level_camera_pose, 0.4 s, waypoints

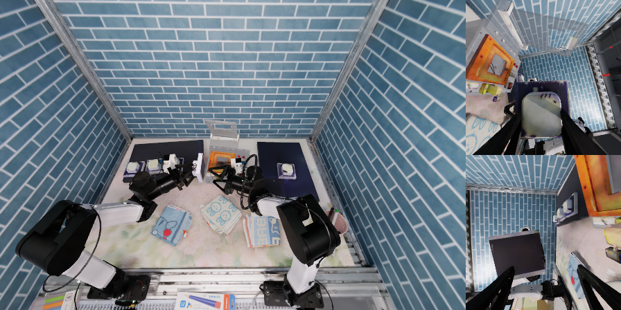R -74 620 403, -93 7 37, 9 100 4, 93. L -148 578 408, 84 -7 53, 3 -99 -17, 51. Camera 800, 1 77 64, 100 -1 0
R481655351407507537509600504093 L463645352584493553503401483051

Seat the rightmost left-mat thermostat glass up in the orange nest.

R480647352408499539505599514094 L463641353583488554500402478010
